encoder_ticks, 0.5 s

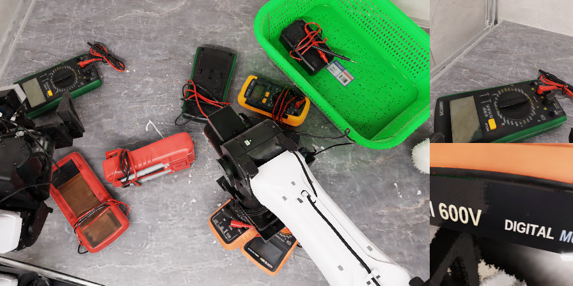R joints 45 120 97 -78 1 84, 249 -50 69, -13 -14 -98, -61 -77 19, 81. L joints 6 86 9 61 -15 -9, 338 387 90, 89 37 -27, 40 -91 9, 88. Camera 153 3 750, 28 7 -96, 25 -97 0
2566,3418,3154,1161,2055,2999,81,2122,3028,2146,2747,1874,1944,88

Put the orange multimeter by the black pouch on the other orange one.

2491,3127,2829,1410,1996,2794,74,2122,3028,2146,2747,1874,1944,88
